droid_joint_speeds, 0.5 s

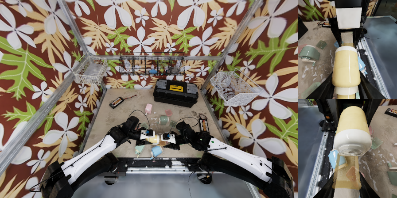R joints 48 58 32 -22 -29 -28, 117 -43 125, 0 75 -66, 100 -2 -2, 47. L joints -40 59 35 -25 42 38, 130 48 157, -7 -83 -56, -100 8 0, 46. Camera -44 63 795, 63 0 -78, 0 -100 0

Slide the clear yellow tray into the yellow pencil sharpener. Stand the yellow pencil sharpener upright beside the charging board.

[0.01, -0.01, 0.00, 0.00, 0.01, 0.00, 0.98, 0.00, 0.00, 0.00, 0.00, 0.00, 0.00, 1.00]
